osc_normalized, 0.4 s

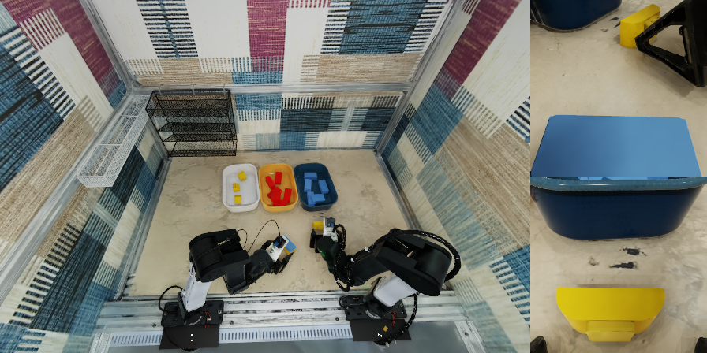R 269 -184 25, 89 -4 -45, -2 -100 5, 82. L 205 -17 19, 60 -71 -37, -76 -65 0, 63. Camera -121 58 881, 63 -1 -78, -3 -100 -1

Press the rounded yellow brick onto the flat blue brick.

[0.059, 0.000, -0.056, -0.001, 0.002, 0.000, -0.78, 0.000, 0.000, 0.000, 0.000, 0.000, 0.000, -0.32]
